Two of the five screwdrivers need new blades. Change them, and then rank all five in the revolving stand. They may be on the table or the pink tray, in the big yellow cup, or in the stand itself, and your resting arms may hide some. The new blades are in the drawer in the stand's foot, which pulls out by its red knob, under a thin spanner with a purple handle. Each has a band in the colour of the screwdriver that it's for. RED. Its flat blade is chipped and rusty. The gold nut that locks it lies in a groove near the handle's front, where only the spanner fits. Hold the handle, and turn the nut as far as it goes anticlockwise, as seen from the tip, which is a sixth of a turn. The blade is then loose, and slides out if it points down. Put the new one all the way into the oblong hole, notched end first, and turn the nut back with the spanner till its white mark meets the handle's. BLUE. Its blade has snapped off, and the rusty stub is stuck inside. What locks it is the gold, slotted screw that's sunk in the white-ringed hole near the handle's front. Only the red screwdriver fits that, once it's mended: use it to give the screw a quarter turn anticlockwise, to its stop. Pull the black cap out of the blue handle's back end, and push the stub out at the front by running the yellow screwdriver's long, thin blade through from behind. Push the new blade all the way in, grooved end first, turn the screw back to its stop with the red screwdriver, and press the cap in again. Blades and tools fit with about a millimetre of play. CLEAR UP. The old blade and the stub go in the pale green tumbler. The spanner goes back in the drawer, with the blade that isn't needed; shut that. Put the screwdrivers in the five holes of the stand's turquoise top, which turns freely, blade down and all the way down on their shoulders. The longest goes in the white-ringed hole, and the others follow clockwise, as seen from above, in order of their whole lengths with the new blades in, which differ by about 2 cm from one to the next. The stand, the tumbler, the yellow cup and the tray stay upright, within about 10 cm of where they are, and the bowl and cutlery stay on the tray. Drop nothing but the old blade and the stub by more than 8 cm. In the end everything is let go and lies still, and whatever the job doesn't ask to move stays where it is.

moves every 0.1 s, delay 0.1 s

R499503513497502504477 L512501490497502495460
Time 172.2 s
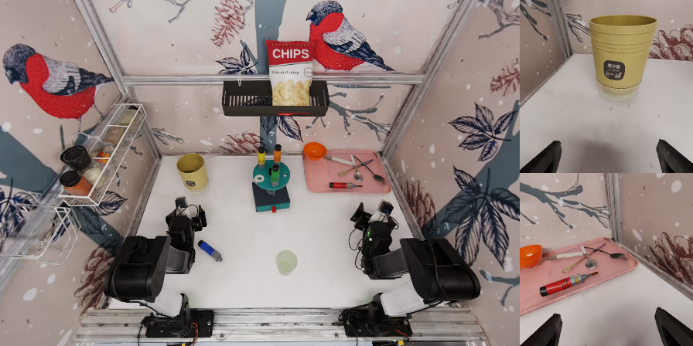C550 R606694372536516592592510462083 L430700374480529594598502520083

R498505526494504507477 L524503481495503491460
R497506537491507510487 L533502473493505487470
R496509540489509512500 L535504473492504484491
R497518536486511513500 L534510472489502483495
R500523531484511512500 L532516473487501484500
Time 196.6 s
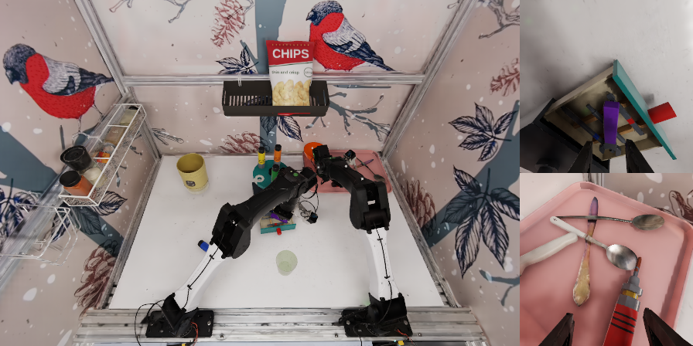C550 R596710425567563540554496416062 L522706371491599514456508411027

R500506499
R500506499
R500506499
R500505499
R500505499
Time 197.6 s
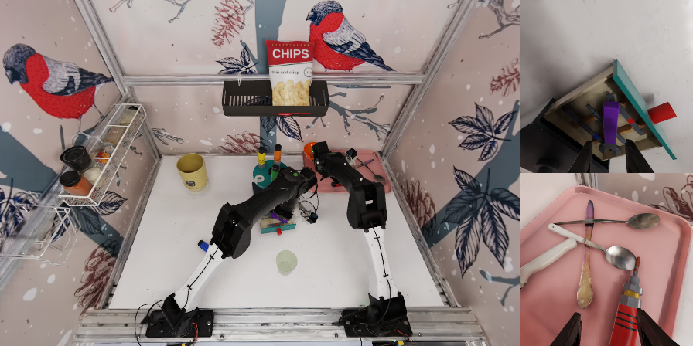C550 R595708426568565534544501410048 L522706371491599514456508411027

R501526483492507503500
R500527486493504502500
R499526492495502502500
R498525495496501502500
R498524496496500502500
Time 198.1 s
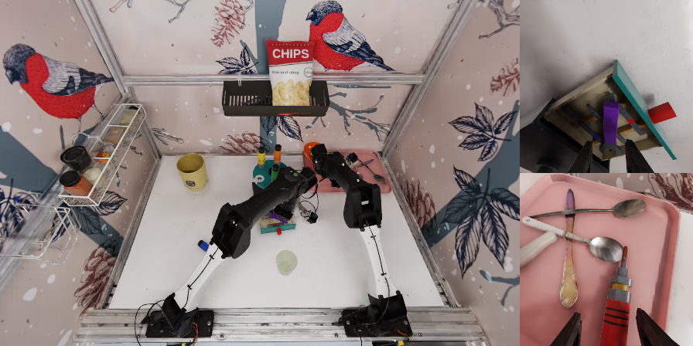C550 R596713422569567527538498408048 L522706371491599514456508411027

R498524496496499502500
R498525496497499502500
R498526496497499502500
R497524498497499502500
R497518499498499502500
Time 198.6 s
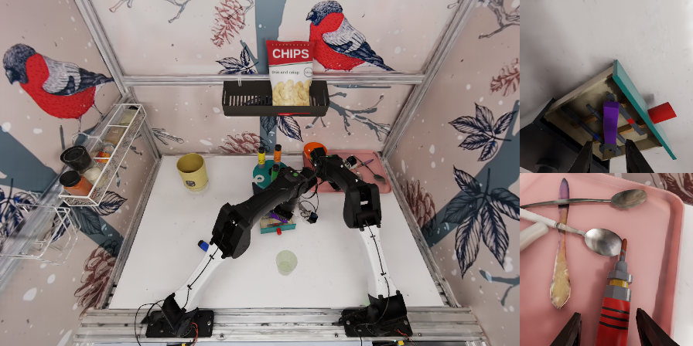C550 R596717422569567526538497408048 L522706371491599514456508411027

R497516499498499502500
R498516498497499502500
R498516497497499502500
R498516496496499502500
R498516496496499502500
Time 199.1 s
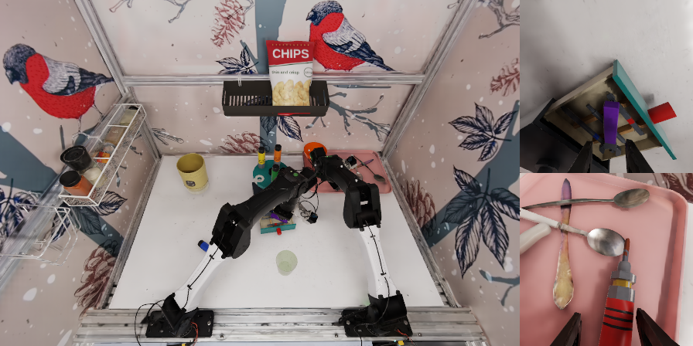C550 R596717422569567527538498408048 L522706371491599514456508411027

R498514497496499502500
R499511497497500501500
R500507498
R500503498
R500503498
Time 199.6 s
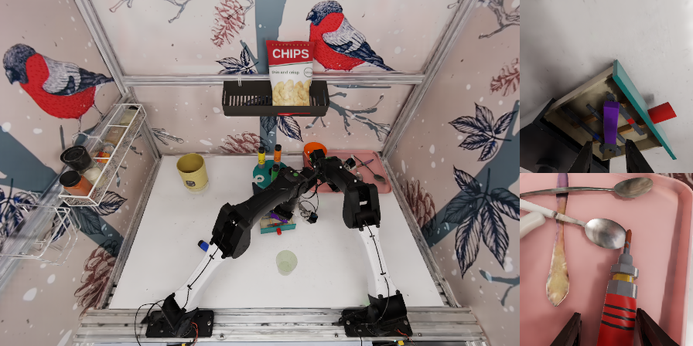C550 R596720422568568526538497408048 L522706371491599514456508411027

R500503498
R500503499
R500503499
R500503500
R500503500
R500503499
R500503499
R500503499
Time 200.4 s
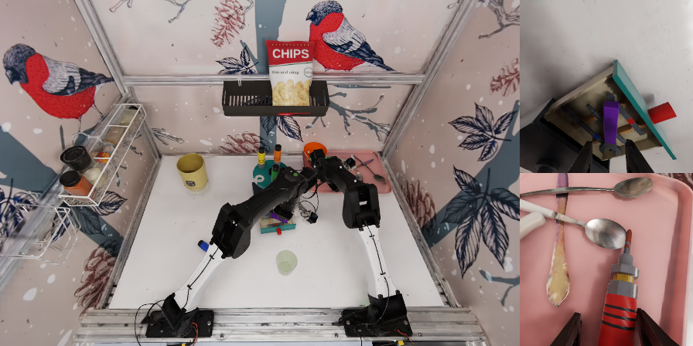C550 R596720422568568526538497408048 L522706371491599514456508411027

R500503499499500500460
R500503499499500500460
R500502498499499500471
R500502498499499500474
R500502498499499500474
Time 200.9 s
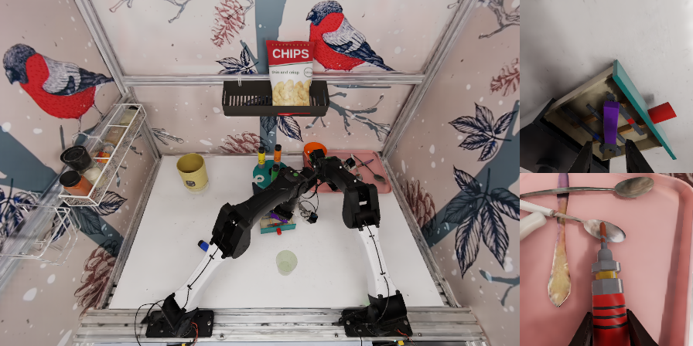C550 R595720422569568527538498408027 L522706371491599514456508411027

R500502498498500501474
R500502498
R500502498
R499502498
R499501498
R499501498
R500501498
R500501498
R500501498
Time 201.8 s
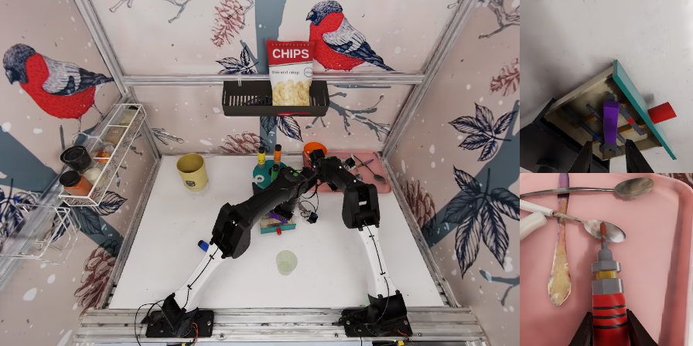C550 R595720422568568526538498408027 L522706371491599514456508411027

R500501498
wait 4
R500495498 L501505498501500499500
R500488497 L501509497502500498500
R502482495 L502510497503500497500
R504477494 L507501502505499494500
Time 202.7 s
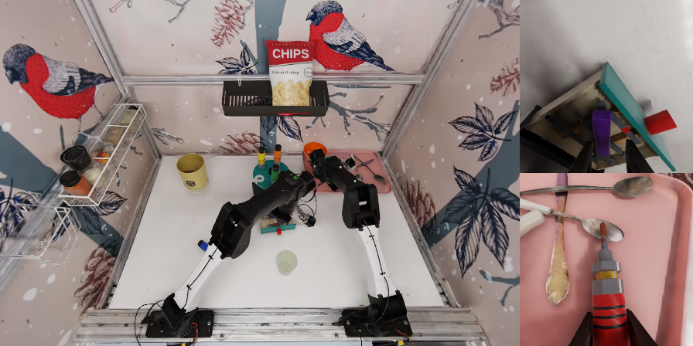C550 R595720421568569525538496408027 L520712369488599511456504410027

R504476495 L510492506507499493500
R505473495 L510491507506499494500
R505470496503499499490 L508494506504499495500
R507468498504499499490 L506495504503499496500
R508466500505500499490 L504497502502499497500
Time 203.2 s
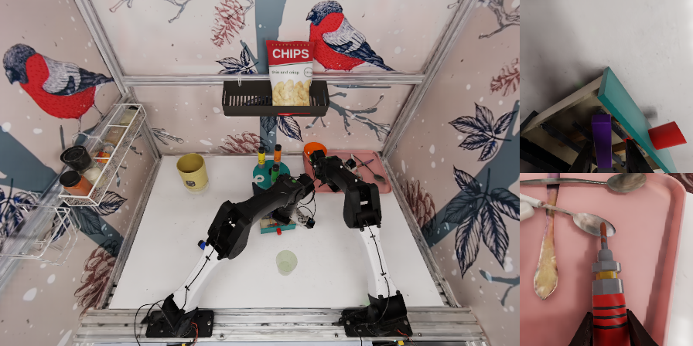C550 R595720417567571522539492408027 L521714370491599514456509411027

R508465505507500498490 L503496501502499498500
R508465507508500498490 L504497502502499498500
R508465507509500498490 L504498503502499498500
R507465508509501497490 L503500502502499498500
R507465510510501497490 L503500501
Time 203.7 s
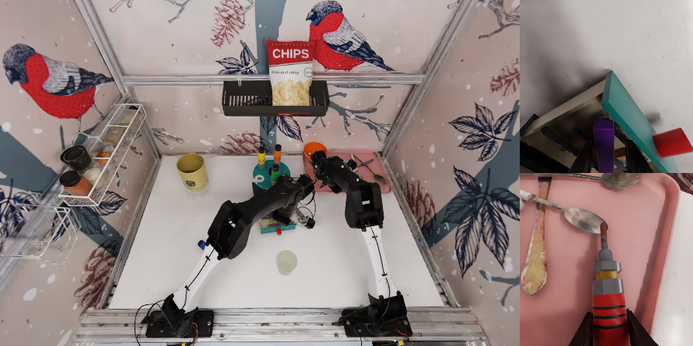C550 R596720416566572520540490409027 L522715371492599515456510411027

R507465511510501497490 L503499500
R507465511510501497490 L504495501
R507465511510501497490 L503495501
R506467511510501497490 L503495501
R503471510509501497490 L502495501
